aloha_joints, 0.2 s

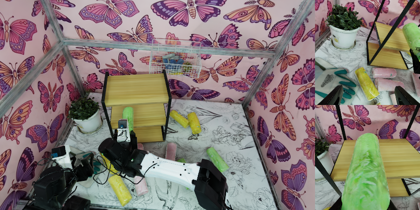R joints 72 119 99 -15 60 31, 305 153 233, 95 12 -30, 13 -99 0, 41. L joints -11 8 38 -53 -10 -22, 164 302 239, 92 0 -39, 12 -95 29, 73. Camera -102 2 882, 67 3 -75, 7 -100 3
[-0.196, 0.139, 0.658, -0.925, -0.179, -0.389, 0.82, 1.261, 2.082, 1.734, -0.264, 1.044, 0.533, 0.47]

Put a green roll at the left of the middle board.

[-0.196, 0.139, 0.658, -0.925, -0.179, -0.389, 0.81, 1.259, 2.127, 1.818, -0.291, 1.022, 0.494, 0.27]
